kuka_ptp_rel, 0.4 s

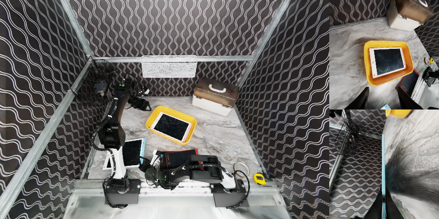R joints 87 126 63 46 44 89, 142 212 85, 73 65 -22, -1 -31 -95, 5. L joints -5 117 121 -81 32 22, 419 181 232, 15 -54 -83, -55 -74 39, 61. Camera -133 59 897, 63 0 -77, 0 -100 -1

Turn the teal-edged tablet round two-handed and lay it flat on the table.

R: PTP_REL {A1 -2.61, A2 -3.89, A3 -1.34, A4 -11.31, A5 -10.91, A6 4.19}
R: GRIP(35.1)
L: PTP_REL {A1 0.05, A2 0.25, A3 0.35, A4 -0.28, A5 -0.05, A6 0.22}
L: GRIP(59.7)
